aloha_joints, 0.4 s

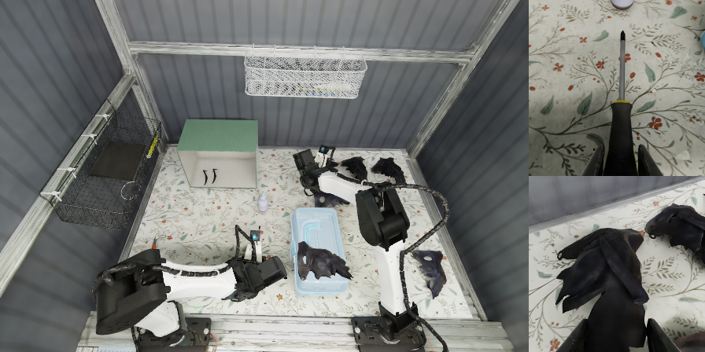R joints 24 129 94 -19 40 37, 534 -172 81, 68 -38 -63, -46 -89 5, 45. L joints -68 85 36 -17 -37 -55, 199 80 51, 67 -7 -73, -10 -100 0, 25. Camera -114 58 877, 62 -1 -78, -1 -100 1
[-1.193, 1.483, 0.622, -0.304, -0.653, -0.963, 0.27, 0.426, 2.243, 1.647, -0.338, 0.697, 0.650, 0.50]

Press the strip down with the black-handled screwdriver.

[-1.194, 1.502, 0.616, -0.295, -0.646, -0.967, 0.21, 0.447, 2.352, 1.785, -0.399, 0.847, 0.807, 0.37]
